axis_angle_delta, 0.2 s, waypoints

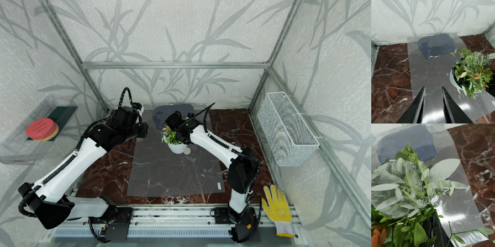R 344 -72 201, 52 -8 -85, -24 -97 -5, 6. L 329 140 307, 72 -17 -67, -18 -98 5, 31. Camera -129 -69 883, 64 1 -77, 0 -100 -1

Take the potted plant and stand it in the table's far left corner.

right position: -0.5 4.8 1.9; rotation: 0.48 -0.50 0.72 7.8; gripper: 0.0
left position: 2.0 -2.8 -2.1; rotation: -0.59 0.15 -0.80 8.7; gripper: 3.0
